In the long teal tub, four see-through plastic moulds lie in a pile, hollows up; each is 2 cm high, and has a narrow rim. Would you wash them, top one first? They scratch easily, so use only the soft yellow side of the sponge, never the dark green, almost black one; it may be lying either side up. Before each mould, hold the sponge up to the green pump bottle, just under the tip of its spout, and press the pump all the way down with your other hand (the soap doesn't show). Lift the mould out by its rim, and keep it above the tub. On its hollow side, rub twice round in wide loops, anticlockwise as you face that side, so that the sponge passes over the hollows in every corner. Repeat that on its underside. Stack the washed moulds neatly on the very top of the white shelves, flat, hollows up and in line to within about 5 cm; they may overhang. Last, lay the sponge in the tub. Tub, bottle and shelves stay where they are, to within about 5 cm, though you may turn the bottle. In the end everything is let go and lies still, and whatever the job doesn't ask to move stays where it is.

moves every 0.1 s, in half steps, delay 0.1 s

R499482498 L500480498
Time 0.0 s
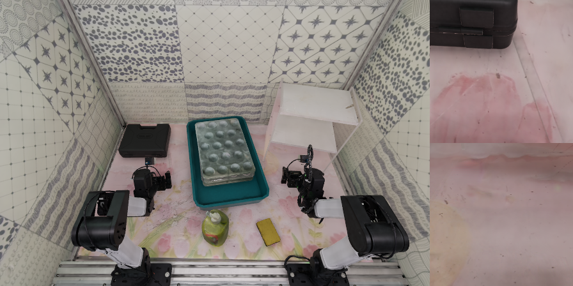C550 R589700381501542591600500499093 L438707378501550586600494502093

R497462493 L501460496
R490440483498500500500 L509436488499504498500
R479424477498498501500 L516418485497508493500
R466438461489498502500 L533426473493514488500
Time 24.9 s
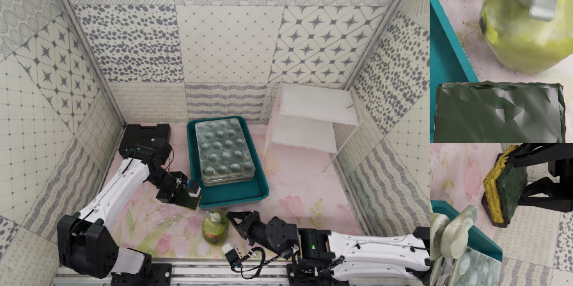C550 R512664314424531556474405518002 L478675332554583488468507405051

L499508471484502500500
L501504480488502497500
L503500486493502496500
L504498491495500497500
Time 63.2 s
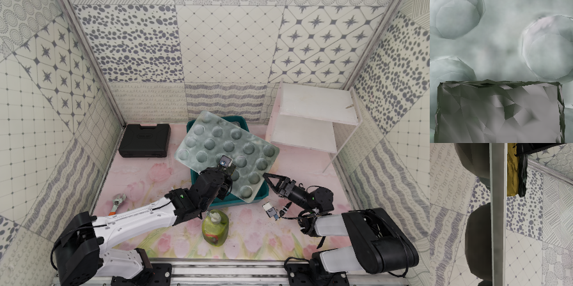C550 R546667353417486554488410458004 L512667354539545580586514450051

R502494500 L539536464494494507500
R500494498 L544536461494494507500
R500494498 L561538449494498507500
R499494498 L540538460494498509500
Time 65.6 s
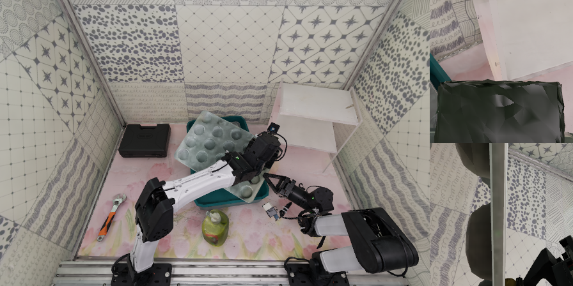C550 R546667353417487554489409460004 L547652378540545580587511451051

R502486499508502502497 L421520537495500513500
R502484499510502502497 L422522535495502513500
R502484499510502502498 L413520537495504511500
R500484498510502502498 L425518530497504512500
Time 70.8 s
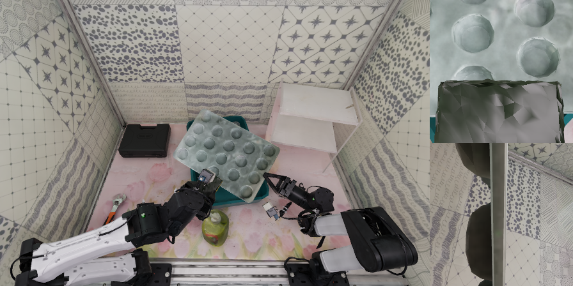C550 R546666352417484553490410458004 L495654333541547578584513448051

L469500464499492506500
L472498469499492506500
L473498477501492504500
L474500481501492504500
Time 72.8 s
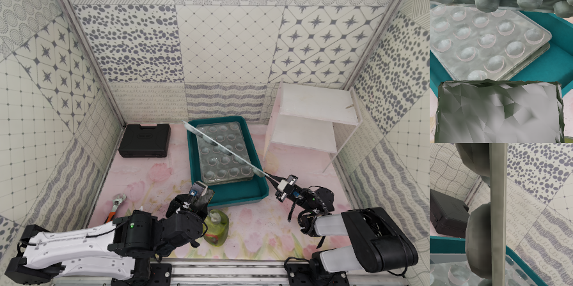C550 R546665353417484554555454570004 L490653322537548579586515451051

R497502497360468590497
R497502497360468590497
R497502497360468588497
R499502498360468588497
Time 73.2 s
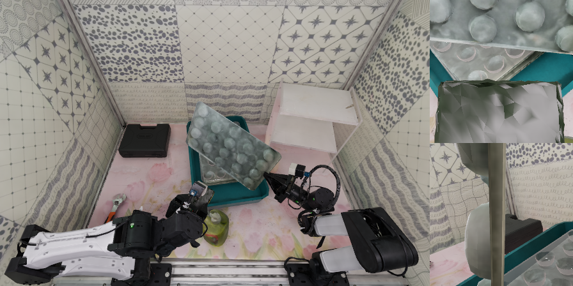C550 R546665352417484554548530583004 L490653322537548579586515451051

R499502498377472578497
R497504497394474567497
R497504497428482545497
R497504497455488526497
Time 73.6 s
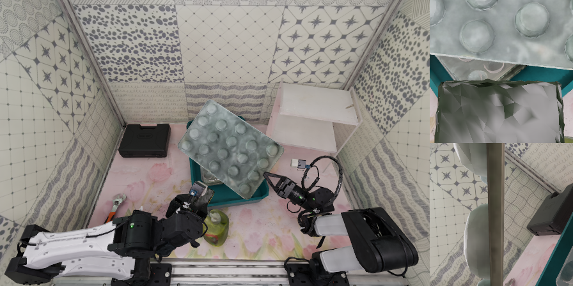C550 R546665353417483554518582554004 L490653322537548579586515451051

R497502497476492513497
R497502497486494507497
R497502497491496504498
R497502497493496503497
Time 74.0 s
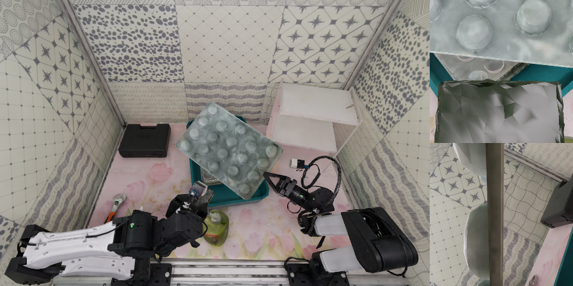C550 R546665353417483554510590543004 L490653322537548579586515451051

R499502498
R499504498
R497504497
R497502497
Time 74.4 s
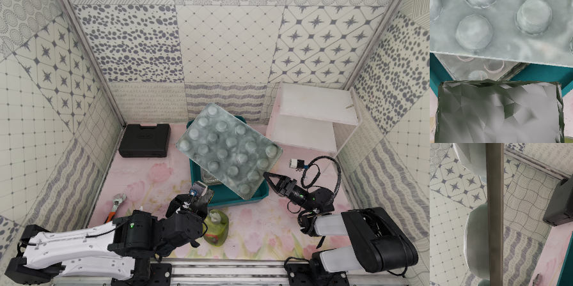C550 R546665352417483553509591542003 L490653322537548579586515451051

hold
hold
hold
hold
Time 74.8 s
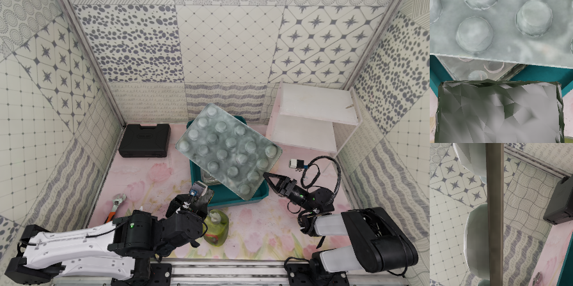C550 R546665352417483553508590542003 L490653322537548579586515451051

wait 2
R501504502
R501506502
R500506502
R500506502 L501494529
R500506502 L501486558500502500500
R500506502 L503484566
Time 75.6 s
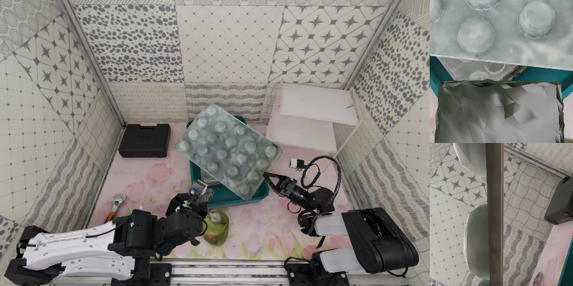C550 R546664352417483552508590542003 L489652325535548580587515453051

R500506502 L517482566500514502500
R500506502 L528478566500520502500
R500506502 L528476572501520502500
R500506502 L530476573501522502500
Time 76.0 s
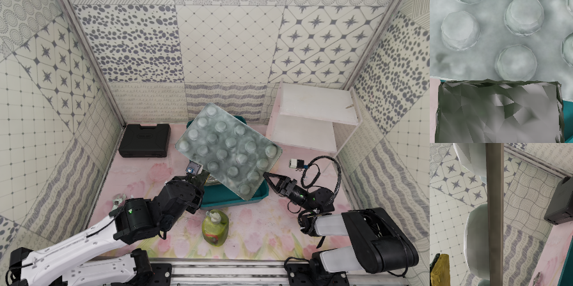C550 R546664352417483552508590542004 L486649338531549581589515457051

R501506502 L532476573502524500500
R501506502 L528470572502522499500
R500506502 L528466574503522497500
R500506500 L527468576502520499500
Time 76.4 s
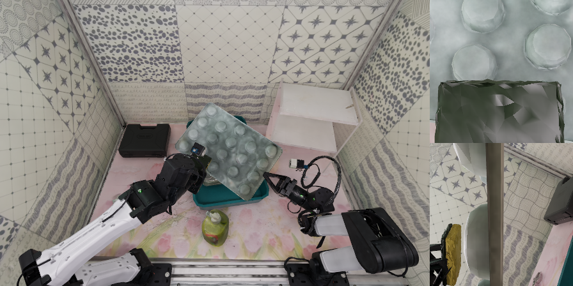C550 R546664352417483552508590542004 L487648352531552580587517455051

R500506502 L523472575502520499500
R500504500 L521476577504518499500
R500504500 L517480578504518499500
L517480578504518499500
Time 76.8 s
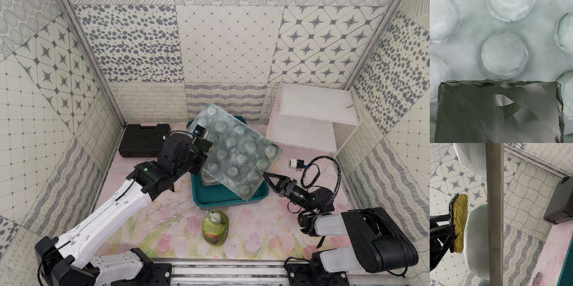C550 R546664352417483552509590542004 L488645365533553578586517452051

L512486581505516497500
L509492582505516497500
L507496576505516497500
L498512569505516497500
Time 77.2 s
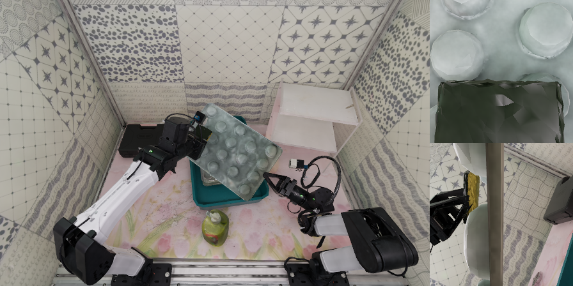C550 R546665352417483552509590542004 L487645379534553578585517451051

L490526561505514497500
L494522542505514497500
L496528534505514497500
L493540531504512499500
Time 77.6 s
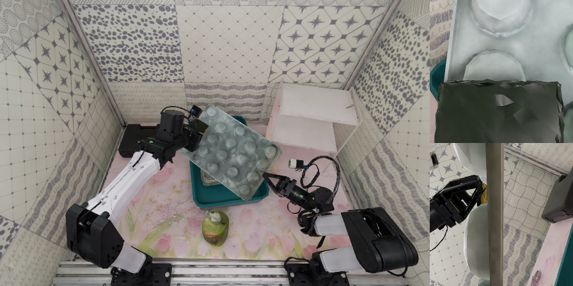C550 R546665352416485553509591540004 L483648389535553577585517450051

R500496498 L477550501502510499500
R500494498 L464558471500510500500
R500490498506500499498 L456556442498508501500
R501482496512502501498 L473546422498508501500
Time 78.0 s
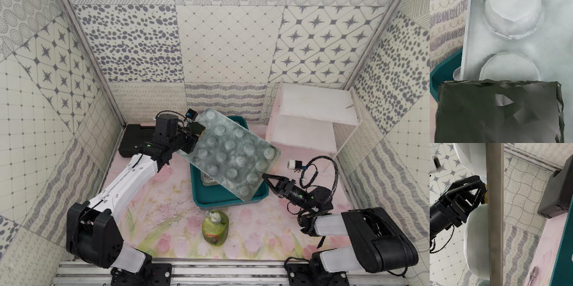C550 R546668353416488553509593537003 L479653389537551578584517449051

R501480496512502503498 L497544415498508501500
R503480497510502502498 L511536437498510501500
R504482499510502502498 L537530447498508501500
R502484499508502502498 L559530450498506501500
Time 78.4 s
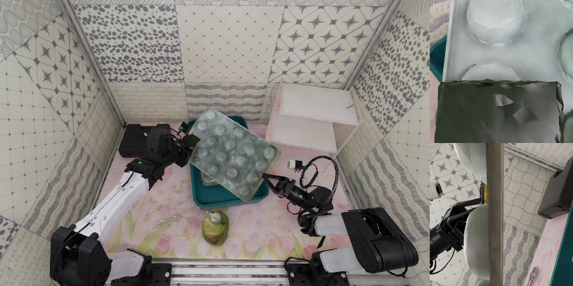C550 R546667352416487553510592538003 L476656379537550578584518449051

R500486498508500502498 L577536442496506501500
R499488496508500502498 L554534453494502501500
R499488496506498501498 L547532458
R499488496506498501498 L547532456496496501500
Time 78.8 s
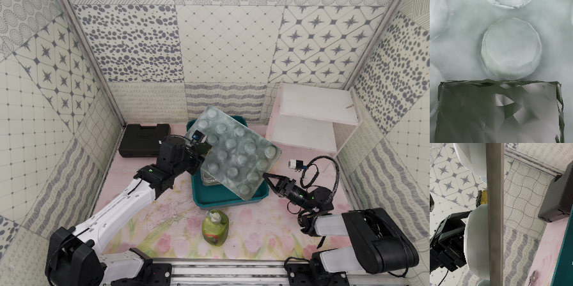C550 R546666353417486554510592539003 L487658372540550577582518445051

R501488496506498501498 L564534445
R499490496506498501498 L547534456
R497490495506498501498 L543534459496496501500
R499490496 L545536457496496501500
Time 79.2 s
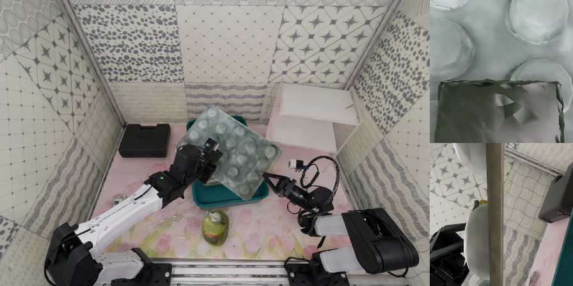C550 R546666353417486554510592539003 L497659365541550577581518445051

R499492496 L559540448496496501500
R501492496 L547540458493498503500
R499494498 L542540461495496503500
R500494498 L545540457495494503500
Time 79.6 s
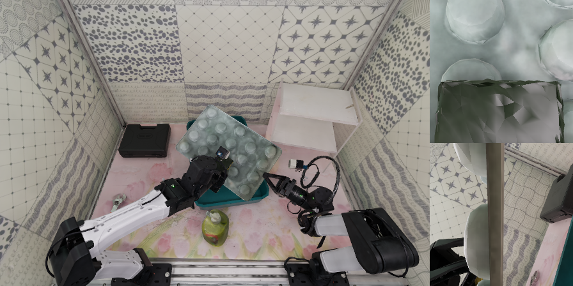C550 R546666352417485553509591540003 L506660357541549577581518445051

R500494498 L560544446495496503500
R500494498 L547542460495498505500
R500494498 L544540463495496505500
R500494498 L547540458495498505500
